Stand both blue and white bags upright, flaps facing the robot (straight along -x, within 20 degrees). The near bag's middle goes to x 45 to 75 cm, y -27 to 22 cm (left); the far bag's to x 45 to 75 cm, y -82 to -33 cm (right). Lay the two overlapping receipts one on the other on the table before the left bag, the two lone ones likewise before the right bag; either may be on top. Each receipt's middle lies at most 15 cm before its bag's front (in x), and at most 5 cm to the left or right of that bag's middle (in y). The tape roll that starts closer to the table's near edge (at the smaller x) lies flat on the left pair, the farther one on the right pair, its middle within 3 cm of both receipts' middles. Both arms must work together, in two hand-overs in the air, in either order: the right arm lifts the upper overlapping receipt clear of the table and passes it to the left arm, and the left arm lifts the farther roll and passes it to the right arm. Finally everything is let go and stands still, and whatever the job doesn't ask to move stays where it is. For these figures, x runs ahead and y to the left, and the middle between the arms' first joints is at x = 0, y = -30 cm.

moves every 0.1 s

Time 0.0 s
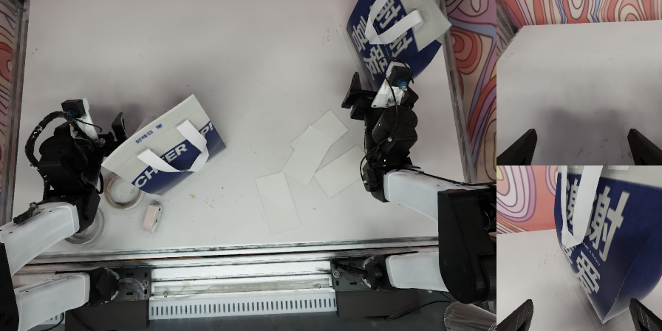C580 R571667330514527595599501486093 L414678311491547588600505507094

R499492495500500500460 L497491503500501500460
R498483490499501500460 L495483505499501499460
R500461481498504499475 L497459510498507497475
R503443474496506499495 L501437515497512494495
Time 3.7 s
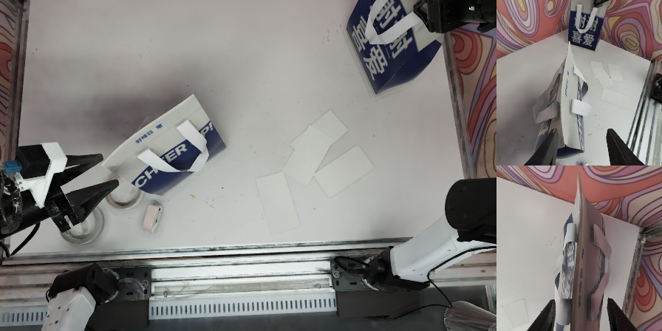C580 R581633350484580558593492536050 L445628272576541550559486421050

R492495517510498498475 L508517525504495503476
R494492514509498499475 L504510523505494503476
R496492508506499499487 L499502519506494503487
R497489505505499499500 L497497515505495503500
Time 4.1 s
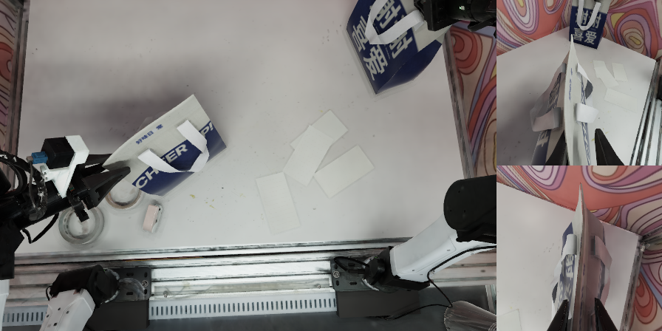C580 R580634353484577562592489537026 L448633275576542551560487421027

R497489503504499499500 L496497512504495503500
R497490502503499499500 L497497509504497503500
R497490502503499500500 L497498507503497503500
R497490502503499500500 L497498506503497503500
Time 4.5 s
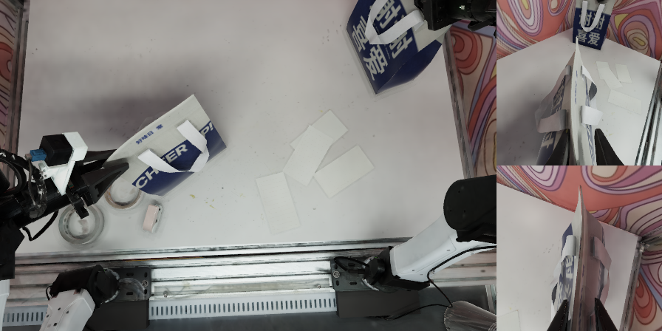C580 R580634353484577562592489537026 L447633277574542553562489422026

R497490502503499500474 L498499505502498502500
R498491502503500499474 L499499504
R498491502503500499491 L499499502
R499494500
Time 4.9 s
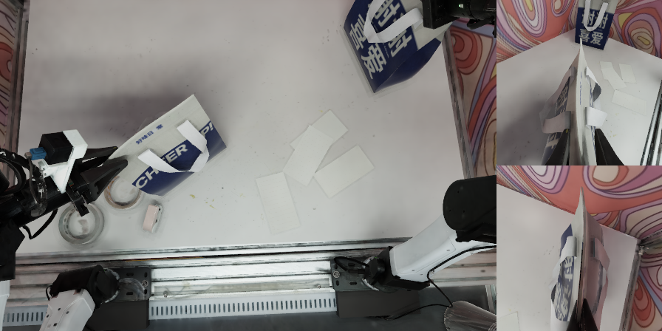C580 R579633354484576563592488538001 L447632278572542555563491423026

R501495500
R502495500
R502495499 L500500500500500500474
R502495499 L500500500500500500474
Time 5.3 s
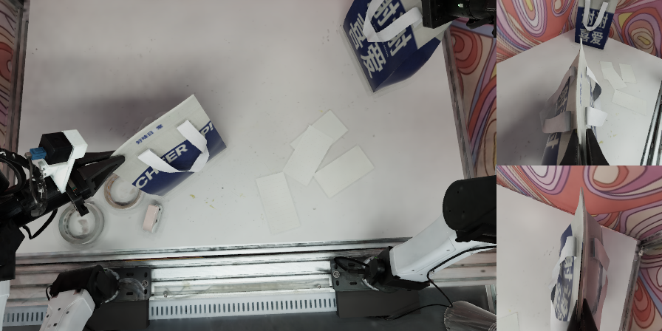C580 R579632354484575564592488538001 L446632278572542555564491423006

R502496499 L500500500500500500491
R501498499
hold
hold
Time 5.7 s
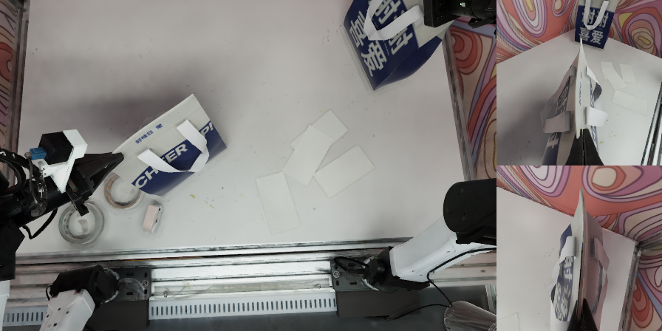C580 R579631354484575565592487538001 L446632278572542555564491423002

R501502500
R501502500
R501502500
R501502500
R501502500
R501502500
R501502500
R501502500
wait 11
R500498500 L501497500
R500495500 L501494500
R500488499499506501499 L502484506501505500498
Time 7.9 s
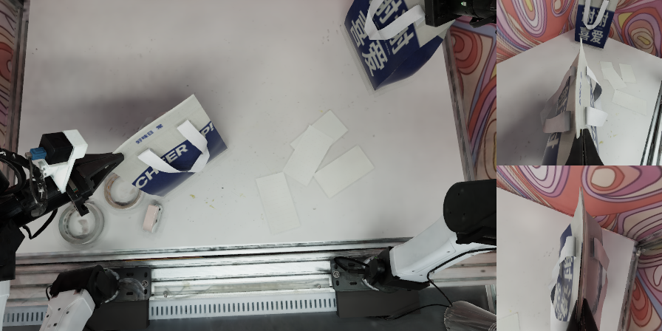C580 R579629354485575565592487537002 L447632278572542555563491423002

R501483499497513502499 L504475513502509500498
R502483495495526505499 L509468531505515500498
R501487492493535507499 L514474543505521500498
R503496484492543509499 L518484552505523500498
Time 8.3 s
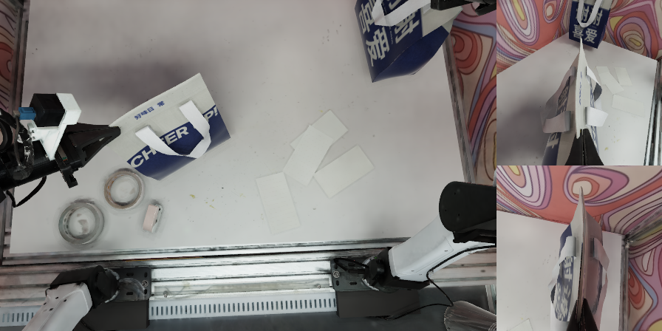C580 R579620353497574567598490515002 L448625290579543545553490416002

R507500480492549510499 L520490556505522500498
R513505474495553510499 L521494555506521499498
R515503470498555510499 L521495555506520499498
R516505466502555509499 L520501556504520498498
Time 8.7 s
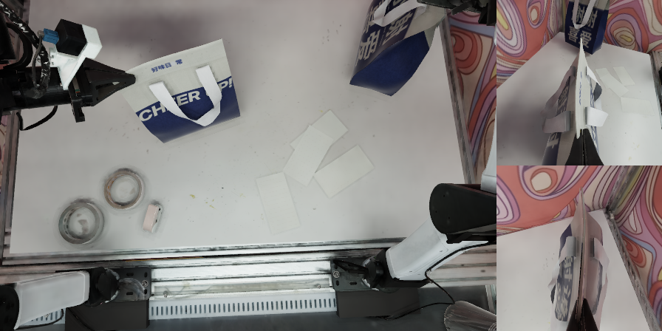C580 R580620347519578559595500469002 L453625312585543529536492407002

R516501461505555508499 L519505556501520498498
R517499457509555507499 L517508546499519498498
R517497456512556506499 L516509536497517497498
R517501456513555504499 L511508515495513497498
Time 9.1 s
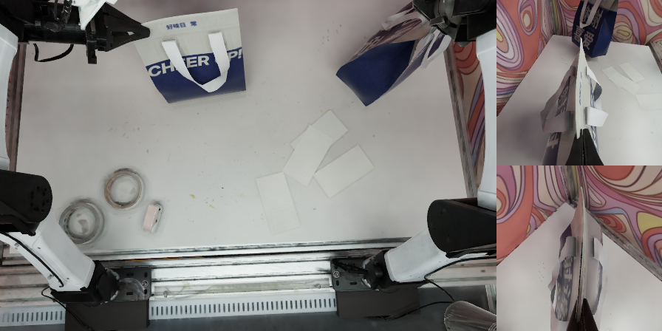C580 R582621338538578550573508432002 L457627332588544518521496402002

R516503458514554503499 L507506501495509497498
R515505464512547501499 L504508491494506497498
R514504469510541499499 L503510492495504496498
R512504478505528497499 L503513497497503496498
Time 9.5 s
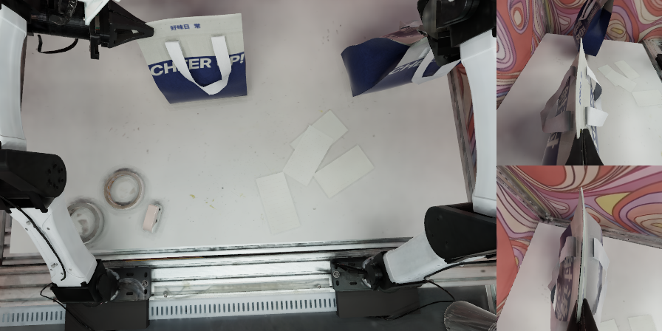C580 R585622329555575536531522408002 L458630333589544511515494401002

R509506486501518496499 L503516500497502496499
R506511494496510495499 L502513501498502497499
R504516499493506495499 L502508501500501497499
R503518500492503494499 L501504501502501498515
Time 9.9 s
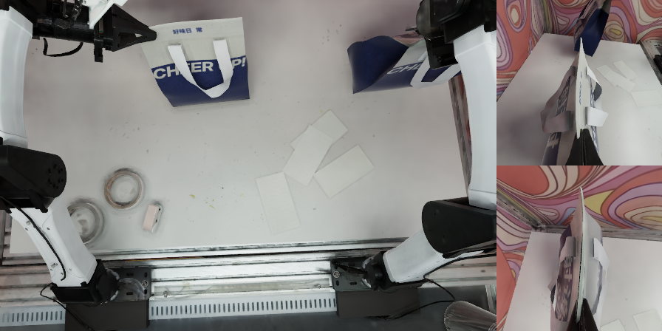C580 R586624328558575531520523405002 L458632333590542509514492401003

R502516499492502494499 L500501501505501499515
R503510497494502494499 L495491501512501501539
R503509497494501494499 L492480502519501502529
R503509499495501495515 L484469502526500502514
